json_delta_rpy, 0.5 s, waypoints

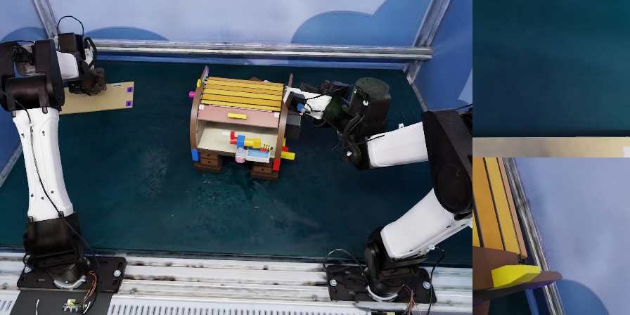R 373 -170 198, 85 52 -7, 26 -31 91, 0. L 602 446 23, 70 14 -70, 19 -98 0, 11. Camera -296 -34 686, 67 3 -74, 4 -100 0

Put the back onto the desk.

{"right": {"position": {"x": -6.4, "y": -3.4, "z": 22.9}, "rotation": {"roll": 3.5, "pitch": 9.6, "yaw": 4.2}, "grip": 0.25}, "left": {"position": {"x": 6.2, "y": -5.3, "z": 29.3}, "rotation": {"roll": 0.4, "pitch": 0.1, "yaw": -0.3}, "grip": 0.00}}
